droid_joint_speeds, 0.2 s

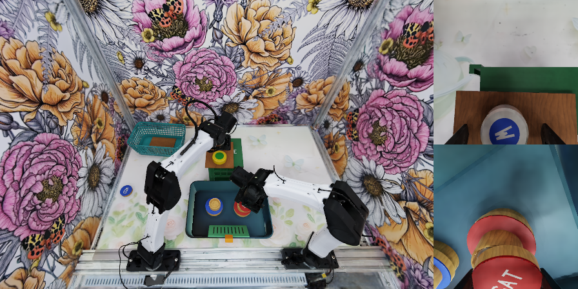R joints 50 94 63 -52 0 80, 197 -71 79, 8 9 -99, -50 -86 -12, 57. L joints -36 121 118 -60 -17 -30, 439 47 198, 52 0 -85, -3 -100 -1, 67. Camera -133 47 886, 64 1 -77, -1 -100 -2

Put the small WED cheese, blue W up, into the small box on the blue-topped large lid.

[0.01, 0.00, 0.00, 0.01, 0.00, 0.00, 0.51, 0.00, 0.00, 0.01, 0.00, 0.00, 0.00, 0.28]
